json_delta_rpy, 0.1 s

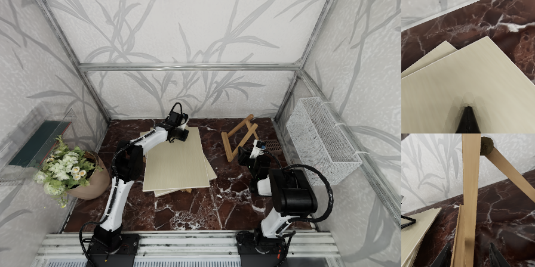R 405 -275 126, 96 21 -20, 11 -90 -43, 43. L 556 47 64, 55 -26 -80, -42 -91 0, 0. Camera -119 -57 880, 64 0 -77, 0 -100 0

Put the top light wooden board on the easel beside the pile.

{"right": {"position": {"x": -10.1, "y": 8.7, "z": 4.4}, "rotation": {"roll": 1.7, "pitch": 0.8, "yaw": -0.7}, "grip": 0.47}, "left": {"grip": 0.01}}
